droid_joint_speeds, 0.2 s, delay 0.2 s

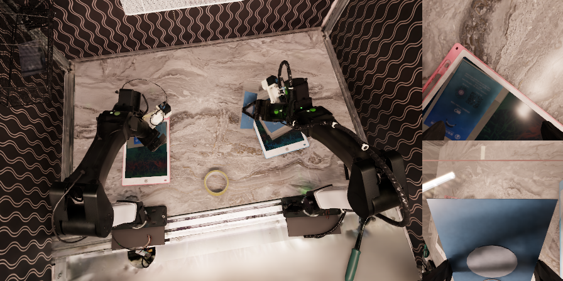R joints 15 85 48 -12 -37 26, 330 -117 126, 36 71 -61, 19 -69 -69, 76. L joints -8 84 57 -49 13 42, 285 228 95, 19 -24 -95, -78 -63 1, 91. Camera -25 36 918, 31 -1 -95, -7 -100 -2

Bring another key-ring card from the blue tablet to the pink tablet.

[0.10, 0.28, -0.12, 1.17, -0.44, 0.69, 0.22, 0.00, -0.26, -0.33, 0.49, 0.38, -0.63, 0.01]
